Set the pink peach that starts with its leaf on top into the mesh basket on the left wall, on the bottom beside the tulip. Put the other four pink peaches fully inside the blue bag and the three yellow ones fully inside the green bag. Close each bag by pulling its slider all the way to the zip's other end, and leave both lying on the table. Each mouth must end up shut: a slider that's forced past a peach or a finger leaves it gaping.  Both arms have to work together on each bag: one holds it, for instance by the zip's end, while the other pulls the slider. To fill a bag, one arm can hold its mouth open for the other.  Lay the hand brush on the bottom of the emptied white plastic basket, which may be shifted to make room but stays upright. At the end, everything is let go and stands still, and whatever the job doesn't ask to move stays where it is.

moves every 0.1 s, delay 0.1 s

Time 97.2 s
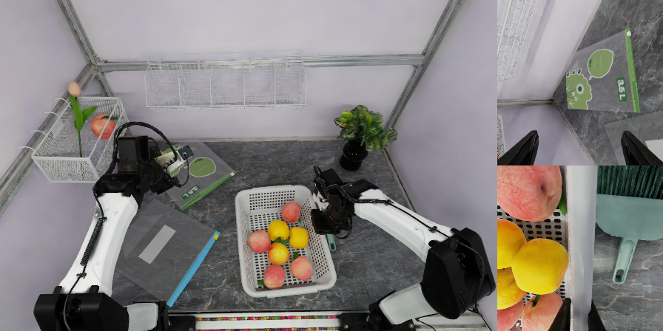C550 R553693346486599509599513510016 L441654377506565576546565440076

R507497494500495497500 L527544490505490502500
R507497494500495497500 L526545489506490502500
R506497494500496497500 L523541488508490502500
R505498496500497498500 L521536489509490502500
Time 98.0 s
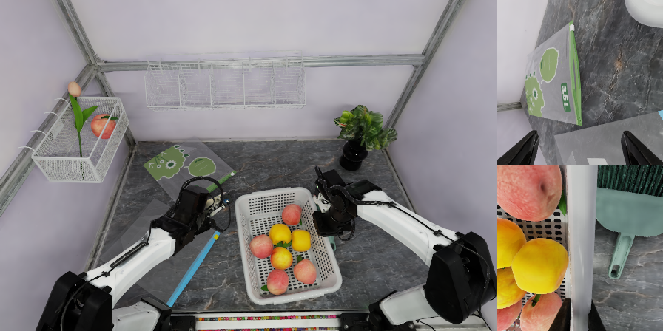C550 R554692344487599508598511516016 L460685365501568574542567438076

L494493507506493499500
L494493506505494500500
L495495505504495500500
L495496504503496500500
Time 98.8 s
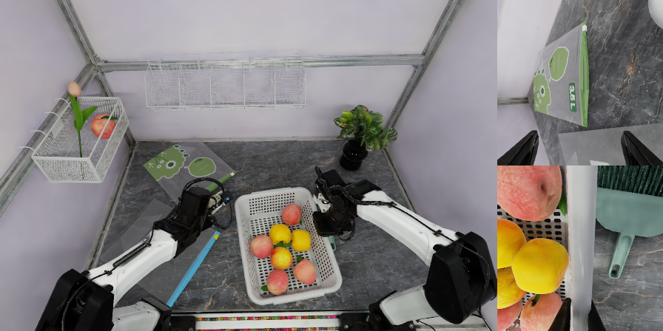C550 R554692344487599508598511516016 L459684367497563578546570445076

hold
hold
hold
R501501501500501499540 L502507509499499501460
R501501501500501499540 L503515517498497502460
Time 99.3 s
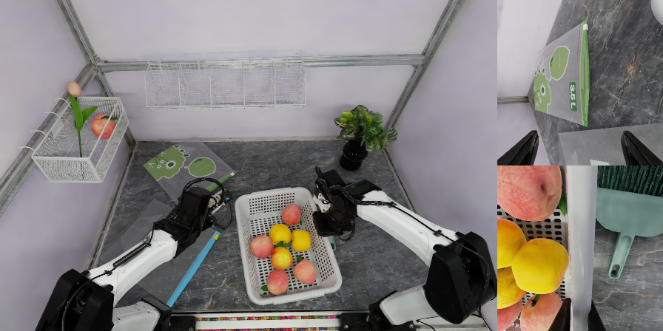C550 R556692344489599508598509516031 L459684367496563578546570445057

R497490501500501502540 L505525532497494504473
R493479502500501504531 L508525544498492504493
R490463502500501504523 L510521555501491503500
R488450503501501505508 L510520558502491503500
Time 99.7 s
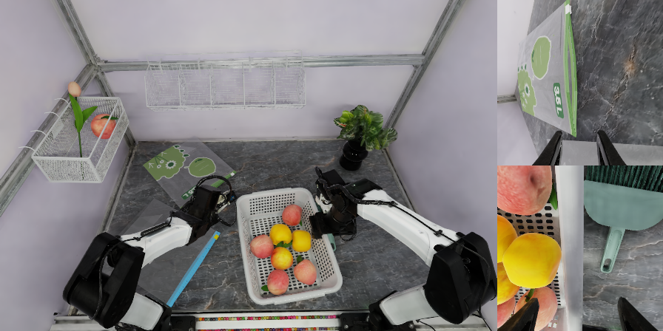C550 R557690343492599507599507516081 L460697374488570571544567441031

R471457494499496503500 L506518552503492502500
R455471483495491500500 L502515545503494501500
R439487471492487497500 L496511536504496500500
R434496468492488495500 L494509533504497499500
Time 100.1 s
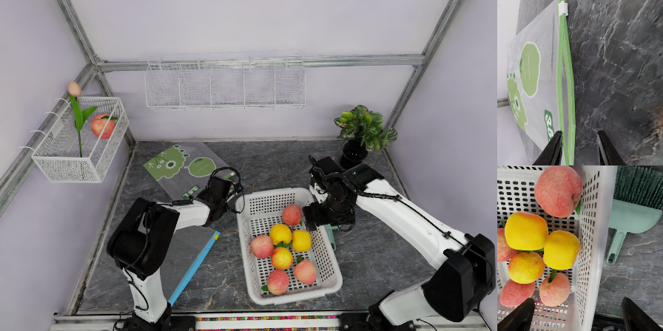C550 R546677341493600506596505527085 L463708389481570568546568443031

R439497469494491495500 L496502524504499499500
R444496472496493496500 L499497517503500500500
R456495478497496498500 L502493511503502500500
R465496482497498499500 L503492509
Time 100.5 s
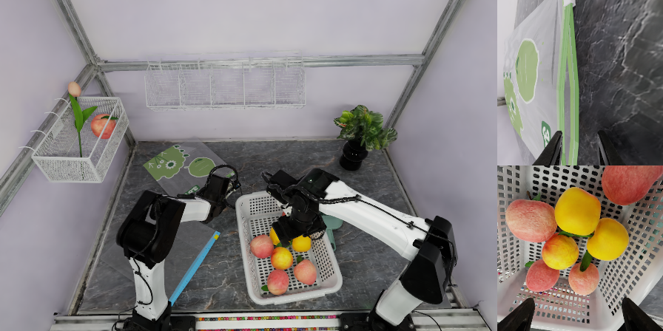C550 R528677332501600501591499543085 L461711393480569569548569445031

R479497489 L503494508
R487497493498503501500 L502495507
R492498496499504502500 L502496506
R491497497499503503500 L501498504
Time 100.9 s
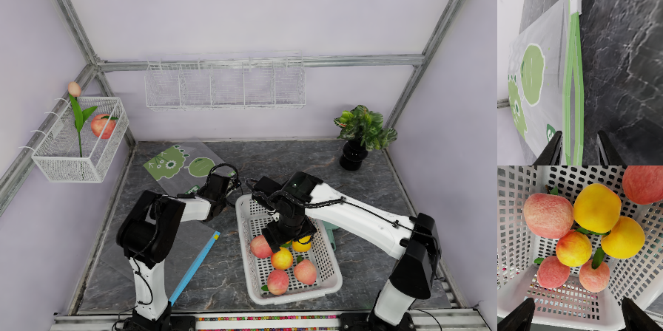C550 R525677330503600500590497544085 L461709395480568571547570446031

R490497497499503503500
R490497497499503504500
R491498497499502503500
R493500497498501503500
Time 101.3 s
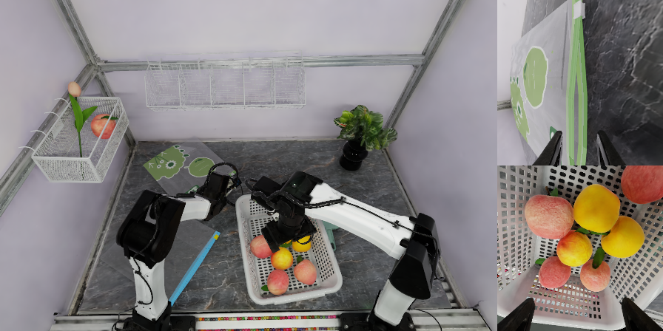C550 R524677330503600500591497542085 L461709395481568571546570446031

R494500498
R496500499
R497500500
R498500501
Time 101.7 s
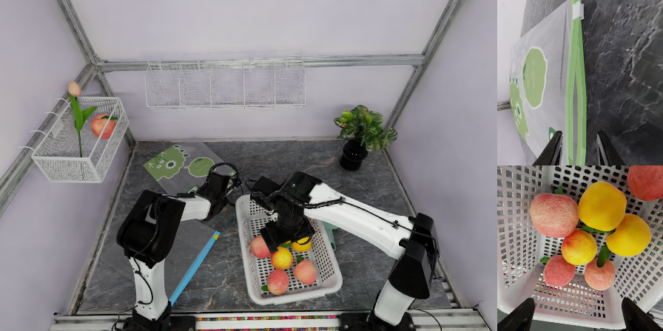C550 R523677329501600498591500541085 L462709395481568571546570446031

hold
hold
hold
hold
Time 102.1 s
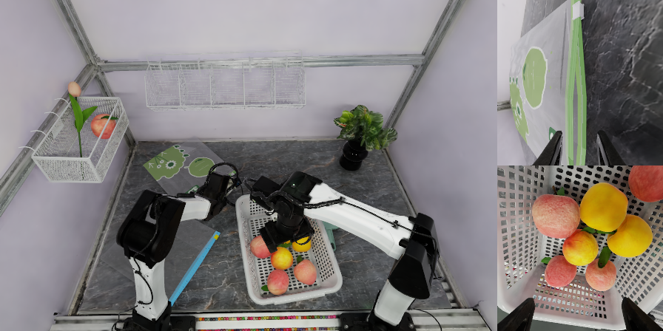C550 R523677329500600499591500541085 L462709395481568571546570446031

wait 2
R501512501 L496500504
R500525501 L493500508
R502545501 L490500511
R502556502 L489501512
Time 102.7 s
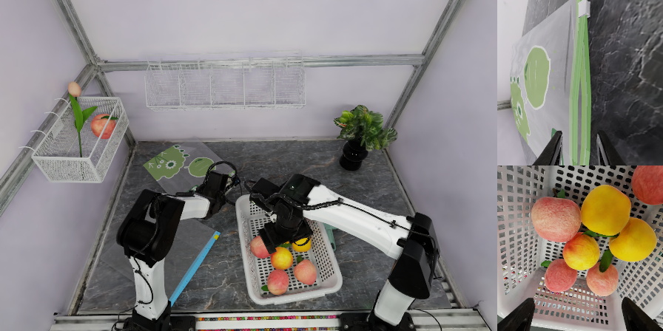C550 R523683329501600498591500541085 L459709397480568571548570446031

R499555504 L490502511
R496551506 L491503511
R494542506503500503500 L496502507
R495537505502500503500 L500501504
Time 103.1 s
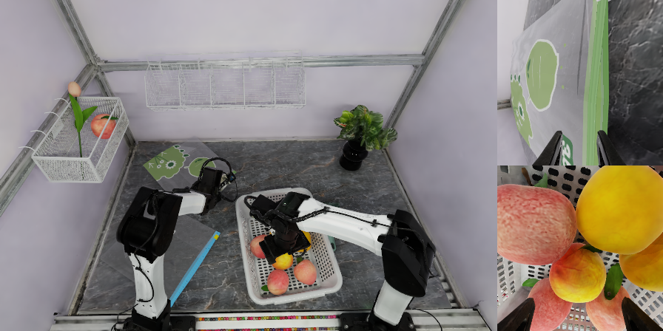C550 R524698328503600497591499541085 L456710400480568570548569446031

R496523505502500502500 L503499502
R499513504 L503499502
R501506502 L503499502
R503504500 L503499502
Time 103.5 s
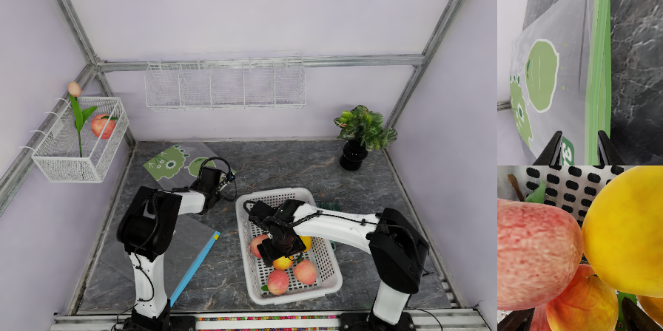C550 R522704330500600499591500541085 L456710401480568570547569446031

R505504499 L502500501
R506504498
R506504498
R504502498
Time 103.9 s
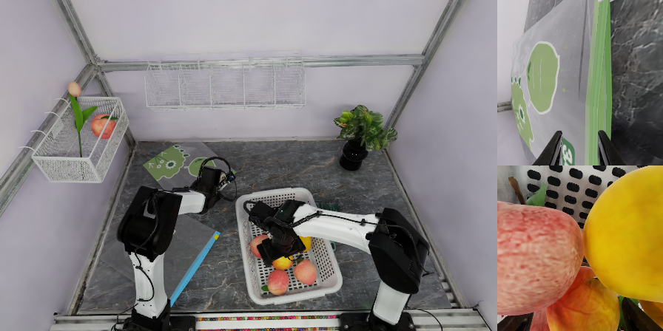C550 R522705330500600499591500541085 L456709401481568571547570446031

R502500500
hold
hold
R500499501500500500460 L500501499499500500469
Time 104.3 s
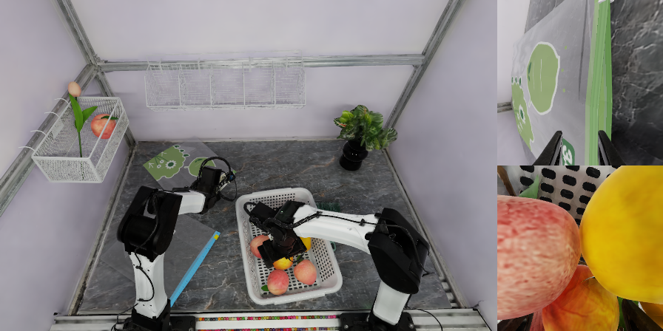C550 R522705329501600499591500541085 L456709401481568571547570446031

R500499501500500500460 L500501499499499500469
R500499501500500501477 L500501499499499500489
R500499501500500501482
R500499500500500500482
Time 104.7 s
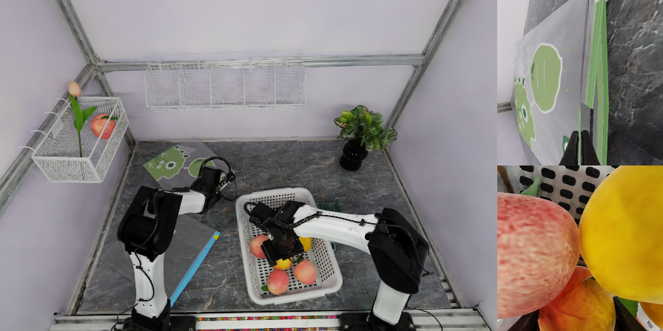C550 R523705329501600499591500541064 L456710401481568571547570446001

R500499500500500500482
hold
hold
R500486499
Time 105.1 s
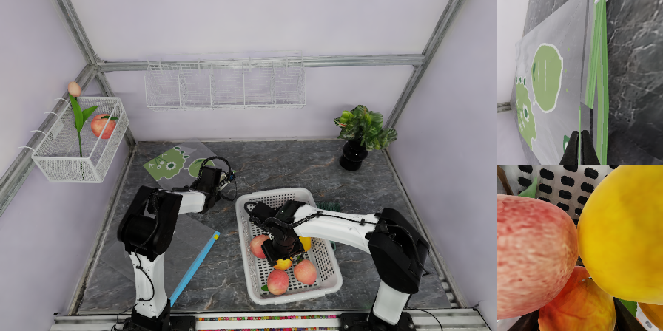C550 R523705330501600499591500541064 L456710401481568570547569445001

R500473499
R500450499 L498487499498500497499
R499432499 L498474497495500495499
R495422501505499503490 L499458494492501492499
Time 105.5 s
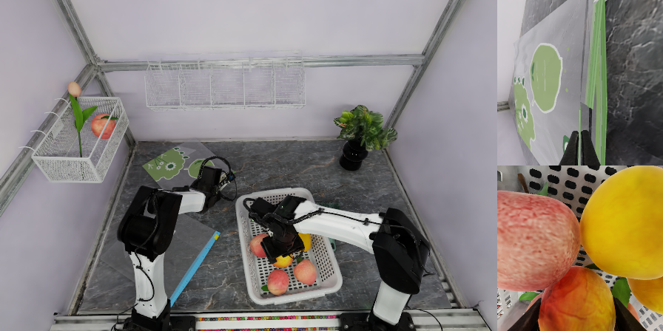C550 R522698330501600499591500541064 L456710401481570569548568444001

R492422502508497503490 L499444490491501489499
R477439510518493506490 L497440485488502486499
R461455517528489510490 L497447478483504484499
R448463523536488514490 L495455467475508480499
